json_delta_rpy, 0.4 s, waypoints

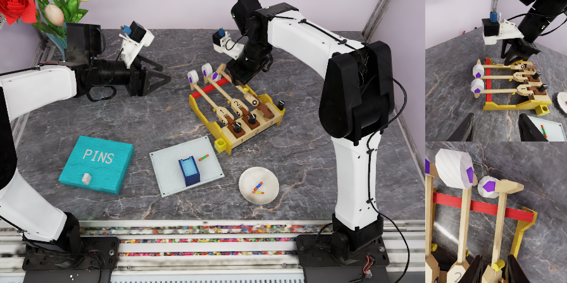R 444 -90 103, 24 18 -96, 71 -70 5, 27. L 389 113 180, 35 -85 -38, -87 -45 20, 47. Camera -120 2 709, 51 -2 -86, -1 -100 1

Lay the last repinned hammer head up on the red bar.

{"right": {"position": {"x": 10.4, "y": 3.0, "z": -10.8}, "rotation": {"roll": 1.7, "pitch": -0.9, "yaw": -6.2}, "grip": 0.28}, "left": {"position": {"x": 68.2, "y": -75.1, "z": 14.1}, "rotation": {"roll": -19.4, "pitch": -23.7, "yaw": -5.0}, "grip": 0.53}}
